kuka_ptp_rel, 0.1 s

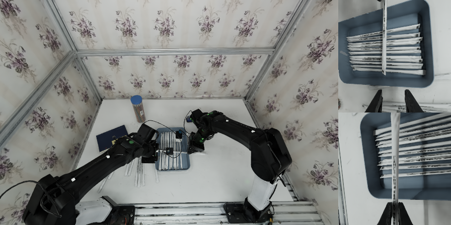R joints 29 111 82 -62 -28 -50, 264 -58 89, -24 42 -88, 95 -11 -31, 7. L joints -33 77 51 -37 12 61, 244 104 114, 26 -40 -88, -95 5 -30, 30. Camera -60 51 789, 65 -1 -76, -2 -100 0

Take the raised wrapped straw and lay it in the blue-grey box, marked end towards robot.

R: PTP_REL {A1 0.05, A2 0.28, A3 0.39, A4 -0.24, A5 -0.13, A6 -0.37}
R: GRIP(6.0)
L: PTP_REL {A1 -0.36, A2 0.96, A3 -0.10, A4 0.95, A5 -0.11, A6 -0.38}
